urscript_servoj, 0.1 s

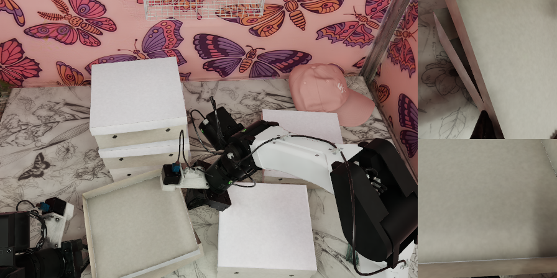R joints 39 113 81 -42 -36 -58, 267 36 95, -20 61 -77, 97 23 -6, 0. L joints 4 30 17 -45 31 -9, 164 226 84, 50 -49 -72, -9 -85 52, 0. Camera -117 1 803, 62 -1 -78, 0 -100 1
servoj([0.6772, 1.9742, 1.4094, -0.7287, -0.6349, -1.0203]) # right
rq_move(255) # right
servoj([0.0738, 0.5194, 0.2886, -0.7882, 0.5349, -0.1520]) # left
rq_move(255) # left

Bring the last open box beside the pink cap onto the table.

servoj([0.6928, 2.0065, 1.3531, -0.5993, -0.6375, -1.0233]) # right
servoj([0.0499, 0.5204, 0.2134, -0.6540, 0.5947, -0.1348]) # left
